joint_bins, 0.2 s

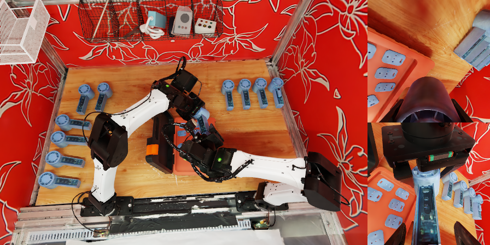R joints 67 78 45 -23 57 10, 245 -88 156, 89 -5 -45, 25 -77 59, 60. L joints -41 119 101 -45 18 -82, 347 -69 124, 13 -53 -84, 56 -66 50, 58. Camera -103 5 888, 47 -1 -88, -3 -100 0

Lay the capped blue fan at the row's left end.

126 134 135 119 125 133 160 128 128 128 128 128 128 47
